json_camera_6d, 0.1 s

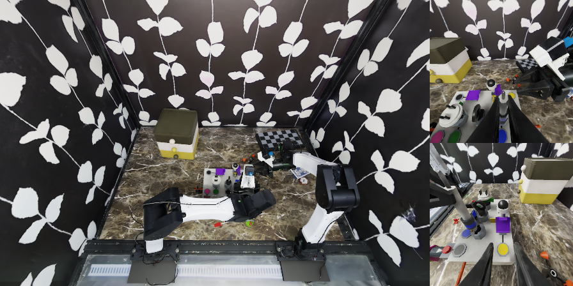R 185 123 863, -95 18 26, 3 -77 63, 33. L 128 140 768, 4 -57 82, 100 5 -1, 14. Camera 886, 1 -63 -77
{"right": {"position": [0.185, 0.123, 0.863], "rotation": [-0.319, -0.608, -0.727, 0.028, -0.773, 0.633], "gripper": 0.033}, "left": {"position": [0.128, 0.140, 0.768], "rotation": [0.030, -0.819, -0.574, 0.999, 0.047, -0.014], "gripper": 0.014}}

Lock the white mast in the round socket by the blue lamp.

{"right": {"position": [0.185, 0.123, 0.863], "rotation": [-0.317, -0.608, -0.728, 0.028, -0.773, 0.634], "gripper": 0.034}, "left": {"position": [0.126, 0.137, 0.768], "rotation": [0.011, -0.811, -0.584, 0.999, 0.028, -0.019], "gripper": 0.000}}
